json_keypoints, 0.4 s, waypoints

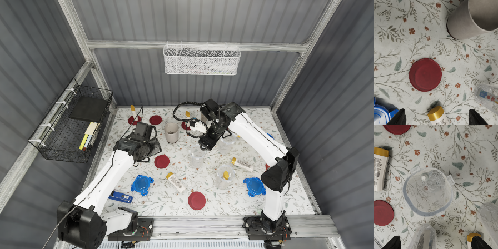R 308 -38 221, 11 23 -97, 83 -55 -4, 66. L 296 215 184, 49 -14 -86, 28 -91 31, 61. Camera -125 66 893, 63 -2 -78, -1 -100 1
{"right": {"points": [295.5, -65.6, 336.7, 272.3, -14.0, 222.4, 344.0, -61.6, 218.9]}, "left": {"points": [237.6, 232.1, 286.8, 307.5, 178.1, 196.1, 285.2, 251.8, 171.1]}}

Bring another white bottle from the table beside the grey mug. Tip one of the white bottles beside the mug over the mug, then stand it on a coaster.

{"right": {"points": [361.9, -189.5, 341.4, 340.8, -128.1, 231.5, 415.0, -173.6, 226.4]}, "left": {"points": [216.4, 149.2, 234.9, 246.0, 103.5, 119.7, 188.9, 167.0, 111.8]}}
